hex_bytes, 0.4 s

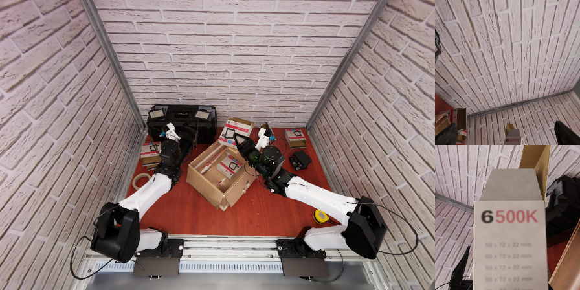R 93 551 482, -53 -2 85, 33 91 23, 38. L -86 543 537, 39 -15 91, 11 -97 -20, 92. Camera 893, 1 78 63, 100 -2 0

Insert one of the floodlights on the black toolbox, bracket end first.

6DF5855CEB7D4D054B9FECCD6CC9AEB75938BE4014
